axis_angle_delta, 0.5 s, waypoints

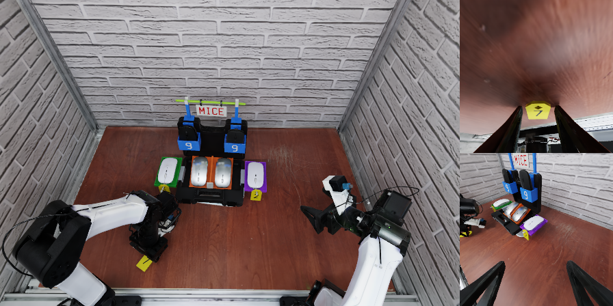R 235 -294 242, 72 56 -41, 61 -79 -1, 92. L 156 206 16, -23 13 -96, -52 -85 1, 52. Camera -119 -43 881, 63 -1 -77, 0 -100 2

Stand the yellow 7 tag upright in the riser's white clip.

right position: 0.0 0.1 0.1; rotation: 0.82 0.11 0.56 0.4; gripper: 9.2
left position: 0.0 0.0 -0.3; rotation: -0.56 -0.76 0.33 0.6; gripper: 3.0
